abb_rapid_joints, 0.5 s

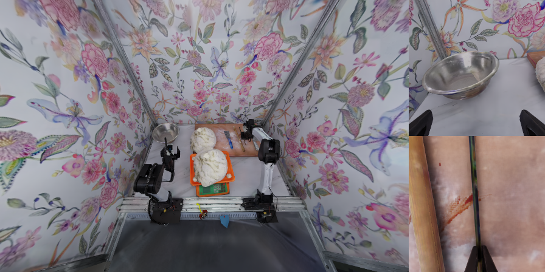R joints -2 134 110 -44 0 -2, 541 -315 39, 37 0 -93, 1 -100 0, 4. L joints -2 91 12 72 -12 10, 369 324 131, 98 16 -9, 14 -97 -20, 93. Camera -127 59 893, 63 0 -78, 0 -100 0
T_ROB_R: MoveAbsJ [-1.9,134.3,110.1,-44.2,-0.2,-2.3], vmax, fine, tool0;
T_ROB_R: g_MoveTo 4.3;
T_ROB_L: MoveAbsJ [-1.8,91.1,12.4,72.2,-11.7,10.2], vmax, fine, tool0;
T_ROB_L: g_MoveTo 93.2;

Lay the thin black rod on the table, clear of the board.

T_ROB_R: MoveAbsJ [-2.6,129.2,115.9,-55.7,1.3,1.9], vmax, fine, tool0;
T_ROB_R: g_MoveTo 0.0;
